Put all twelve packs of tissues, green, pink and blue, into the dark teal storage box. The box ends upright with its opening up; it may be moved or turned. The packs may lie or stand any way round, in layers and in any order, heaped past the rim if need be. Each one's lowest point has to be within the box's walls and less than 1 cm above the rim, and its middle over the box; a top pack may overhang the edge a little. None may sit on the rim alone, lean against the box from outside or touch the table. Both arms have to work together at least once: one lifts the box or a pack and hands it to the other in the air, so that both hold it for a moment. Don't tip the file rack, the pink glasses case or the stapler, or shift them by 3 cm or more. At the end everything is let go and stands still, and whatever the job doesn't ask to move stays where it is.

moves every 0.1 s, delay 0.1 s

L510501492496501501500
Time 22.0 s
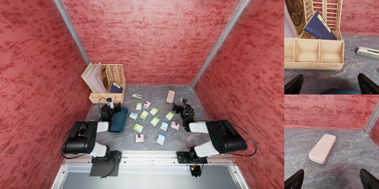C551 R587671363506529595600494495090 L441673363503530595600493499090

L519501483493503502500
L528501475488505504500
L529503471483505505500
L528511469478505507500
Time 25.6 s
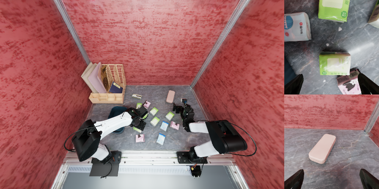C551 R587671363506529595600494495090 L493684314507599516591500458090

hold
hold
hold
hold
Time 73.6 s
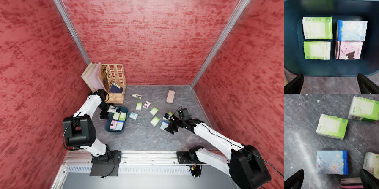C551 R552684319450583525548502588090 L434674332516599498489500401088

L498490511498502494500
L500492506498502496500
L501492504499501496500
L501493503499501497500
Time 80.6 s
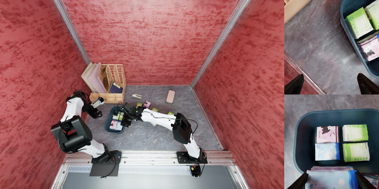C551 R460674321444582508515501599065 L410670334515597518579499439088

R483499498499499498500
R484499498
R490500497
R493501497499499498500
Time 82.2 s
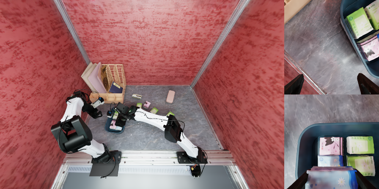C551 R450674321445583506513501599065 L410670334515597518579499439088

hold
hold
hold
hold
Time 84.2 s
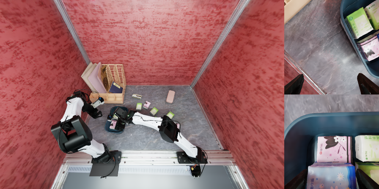C551 R447688319446584505512502599077 L410670334515597518579499439088

R500483502
R500467501
R499466500
R510461500500500500495
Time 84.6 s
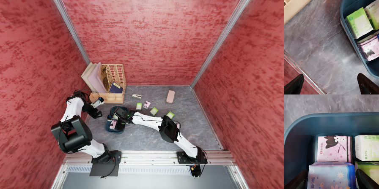C551 R447685320445584505512501599077 L410670334515597518579499439088

R524463500499500499495
R525468499499500498495
R532465502500501500500
R535466503500501500500
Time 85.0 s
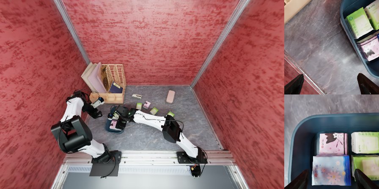C551 R451680320447585505513502599072 L410670334515597518579499439088

R544473501500501499500
R543473503500502500500
R544476503500502500500 L512502500500503500500
R542477504501502500500 L525503499500506500500
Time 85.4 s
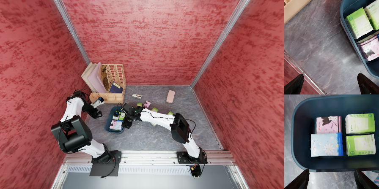C551 R465677320452587505517503599072 L410670334515597518579499439088

R541479504501502500500 L537505499500510500500
R542481503501502500500 L541504500501512500500
R543483503500502500500 L539504502502514500500
R543483503500502500500 L538505502502515500500
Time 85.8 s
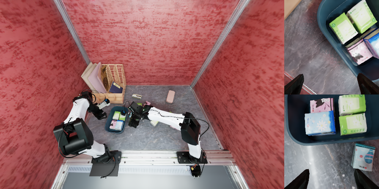C551 R479676321455589507521503598072 L422672332518597515571498429088

R542484503500502500500 L538505503502516501500
R543485502500502499500 L539505502502517501500
R544486501500502499500 L539505502502518501500
R545487500500502498500 L539505502502518501500
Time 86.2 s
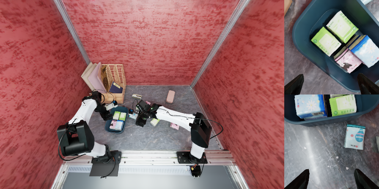C551 R493674323458590509526503596072 L435673332521597511557497418088

R546489499499502497500 L539505502502518501500
R547490498499501497500 L539505502502519500500
R548491497498501497500 L538506502502519500500
R548492496498501496500 L539507502501518500500
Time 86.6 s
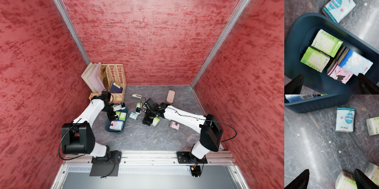C551 R507673325461591511531502595072 L448674331523597508539498408088

R547492496498501496500 L540509502500518500500
R547493495498501496500 L541510502500519500500
R548494494497501496500 L540509504500519500500
R549494493497501496500 L541506507502519500500
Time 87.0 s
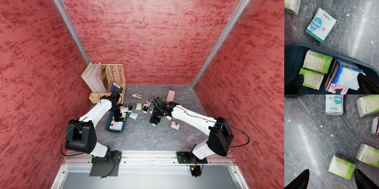C551 R521672327465593512536502593072 L461676329524597502519497402088

R548494493497501496500 L542504509502518500500
R547494492497500496500 L543504508502518500500
R547495492496500496500 L543505507502519500500
R547495491496500496500 L542506506502519500500
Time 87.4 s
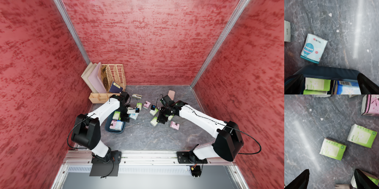C551 R536672329469594513541501591072 L474678329524597497499497400088

R547496490496500496500 L542507506501519500500
R546496489496500496500 L542507506501519500500
R545495489496499496500 L543507505501519500500
R545496489496499496500 L543507503501519500500
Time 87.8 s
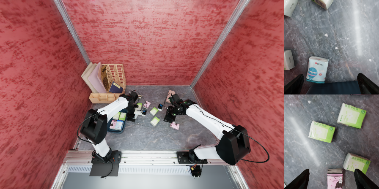C551 R551671330474596513545500589072 L487679330524597494479499402088

R545496488496499497500 L543507502500520500500
R544496487495499497500 L542508501499520500500
R542496487495499497500 L541509500499520500500
R539496488496498498500 L541509498499520501500
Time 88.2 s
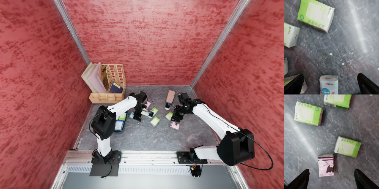C551 R566671331478597513549500587072 L501680331523597491460501409088

R532495488497497499500 L541509497498519501500
R524494489497496500500 L538509497498518501500
R514493488497495501500 L526509496498513502500
R505493489497495501500 L519510496498511502500
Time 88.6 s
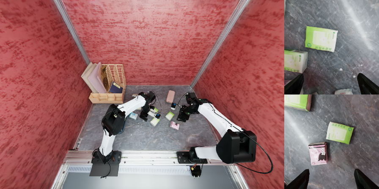C551 R577672331481597512551499586072 L515681331522597487443502418088

R500493490498496502500 L516509496498508503500
R497492491498497502500 L517509498498507502500
R497492492498498502500 L516510498498506502500
R497492492498498502500 L511510498498505503500
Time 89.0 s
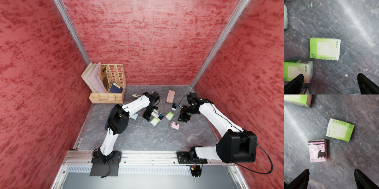C551 R578672331481598511549499587072 L520682331521597486437502422088

R497492492498499502500 L509509498498504503500
R498493493 L508509498498503502500
R498495495 L508509498498503502500
R499496497 L509510498498502502500
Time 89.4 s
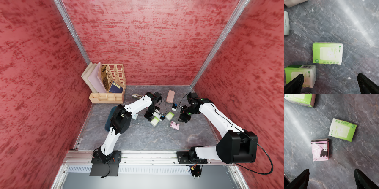C551 R578670329480597510548501588072 L523682330520597485435502424088

R500498499 L510510499498502502500
L508510499498502502500
L505510498498501502500
L502510498498501502500
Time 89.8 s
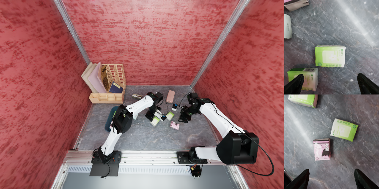C551 R577670328479597509548502588072 L526682331520597484434502425088

L501510498498501502500
L501510498498501502500
L501509499498501502500
L501508499
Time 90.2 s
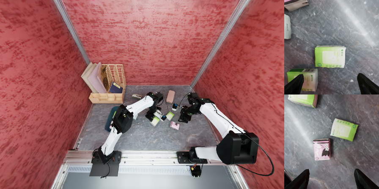C551 R577670328479597509548502588072 L526683330519597484433501425088

L501505499
hold
hold
hold
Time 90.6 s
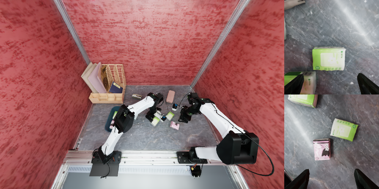C551 R577670328479597509548502588072 L526684330518597482433499426088

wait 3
L506500498
L511501495
L511512495
L507523494
L503533497
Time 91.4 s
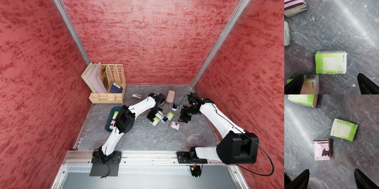C551 R577670328479597509548502588072 L529685329519597483431500427088

L502539498
L503536500
L505530500
L504520501501499499495
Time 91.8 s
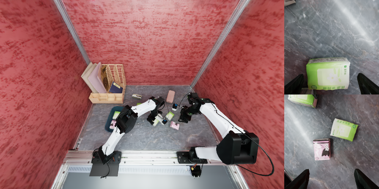C551 R577670328479597509548502588072 L529694327517597481431498427088

L503513501501499499495
L501509501501499500494
L500508500500499501494
L499508499500499501494
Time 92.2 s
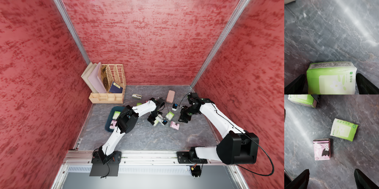C551 R577670328479597509548502588072 L530696328518597483431500427082

L498508499500498501494
L498507499500498501494
L498506499500499501494
L499503500500499501494
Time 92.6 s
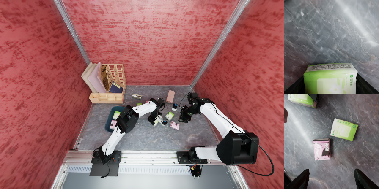C551 R577670328479597509548502588072 L530698327518597482432500427073

L499502501500499501494
L498487501500499501494
L498472501500500501494
L491454502500497501494
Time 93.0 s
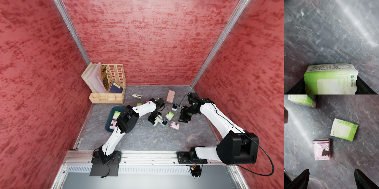C551 R577670328479597509548502588072 L530697327518597482432499427066

L484440504501494500494
L472443504501491500495
L465442506501489499495
L459450510502488499507
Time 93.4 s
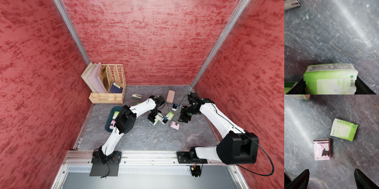C551 R577670328479597509548502588072 L527687327517597482435497424065

L454463509501488500500
L452475506501488500500
L453480506501489500500
L455481509502489499500
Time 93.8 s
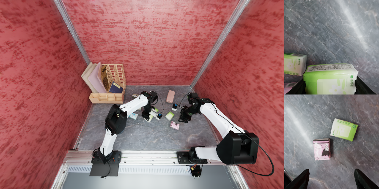C551 R577670328479597509548502588072 L513679329519597483446496416065

L458482513504489498500
L457485512504489497500
L457487512505490497500
L457487512505490497500
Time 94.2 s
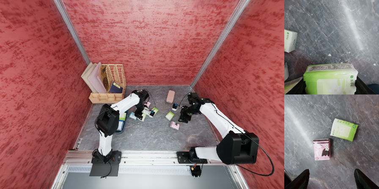C551 R577670328479597509548502588072 L499678331520597484457494410065

L459487513505491497500
L459487512505492498500
L458488511505492498500
L457489510505492498500
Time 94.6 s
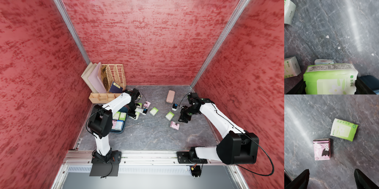C551 R577670328479597509548502588072 L486678334521597487469494405065

L457489510505492498500
L457489510505492498500
L461489509505493498500
L472489506505496499500
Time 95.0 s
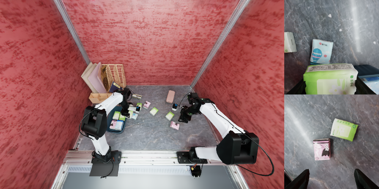C551 R577670328479597509548502588072 L472678336523597490481495402065

L477489505505498499500
L480489505505499499500
L479489504504499499500
L479489504504498499500
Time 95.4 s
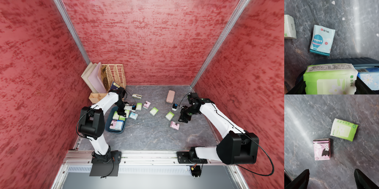C551 R577670328479597509548502588072 L465678338524597492486495401065

L485489502504499499500
L488489501504501499500
L489488500504501499500
L488488501504501499500
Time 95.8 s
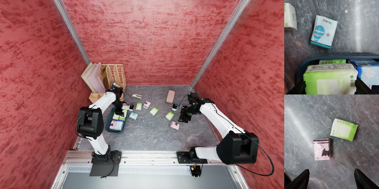C551 R577670328479597509548502588072 L460678339524597493488496401065

L488488501504501499500
L488489500503501499500
L491489500503501499500
L493489499503501499500
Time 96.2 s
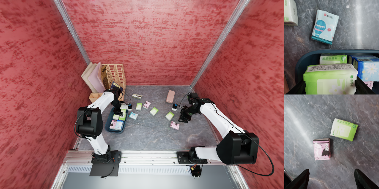C551 R577670328479597509548502588072 L458678340524597494489497401065

L496489498503501499500
L497489498
L497489498
L497488498
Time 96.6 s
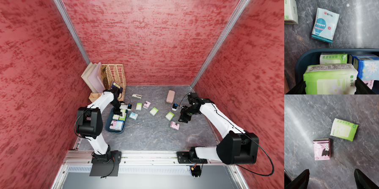C551 R578670328479597509548502588072 L457678340524597494489497401065

L497490498
L499493498
L500498498
hold
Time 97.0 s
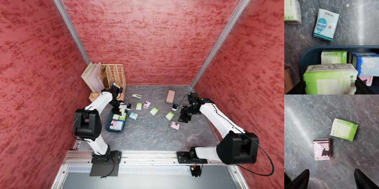C551 R578670328479597509548502588072 L456676340525597497488500401065

hold
hold
hold
L501514500
L501527499
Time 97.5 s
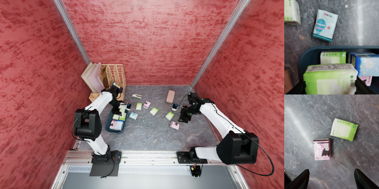C551 R578670328479597509548502588072 L456676339525597496488499401065

L501536500
L501537504
L502530510
L502526510
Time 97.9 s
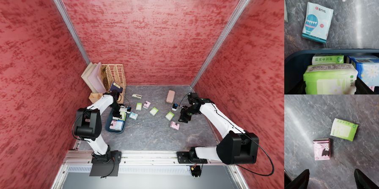C551 R578670328479597509548502588072 L456684336525597494488497401065

L502518510
L501513508
L501509506501500501525
L501508504500500501525
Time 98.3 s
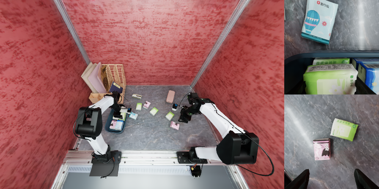C551 R578670328479597509548502588072 L456688338525597497488500401069

L501508502499500501514
L501508502
L500507502
L500504501
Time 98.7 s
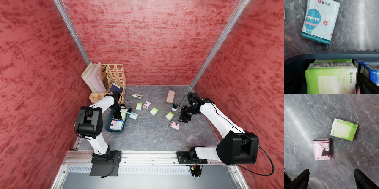C551 R578670328479597509548502588072 L456690339525597496488499401088

L499487501
L499472501
L503455504
L508443508
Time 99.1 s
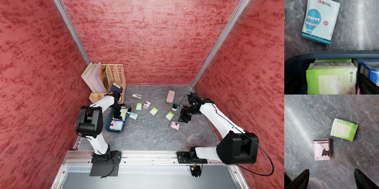C551 R578670328479597509548502588072 L456688339525597495488498401088

L517449511501500502500
L523462511
L527482512497499504500
L527498515495498505500
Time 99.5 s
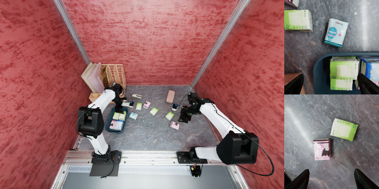C551 R578670328479597509548502588072 L463673346526597500486504401088

L526508517495498505500
L525509520497497505500
L525508522499497505500
L525509523501497505500
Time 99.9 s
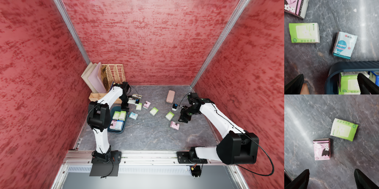C551 R578670328479597509548502588072 L473676353523597496486499401088

L525510523501498505500
L523511522500498505500
L516507518500498504500
L512505514500498504500
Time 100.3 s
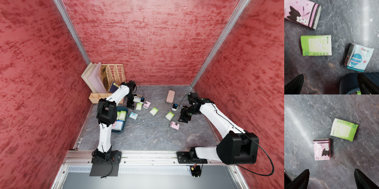C551 R578670328479597509548502588072 L482680360520598497486500401088

L509503510500498504500
L510502510501498503500
L510503508500499503500
L506503505500499503500
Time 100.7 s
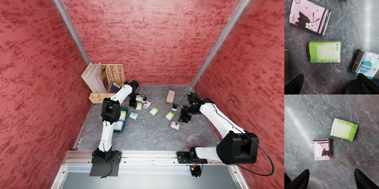C551 R578670328479597509548502588072 L486682364519598497487500401088

L505502505500499503500
L504501504
L505501506
L505501506
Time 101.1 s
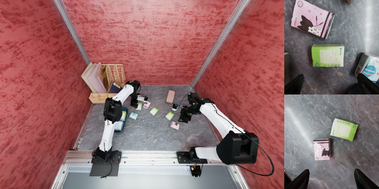C551 R578670328479597509548502588072 L488684366518598497487499401088

L505502505
L503501503
L501500502
hold
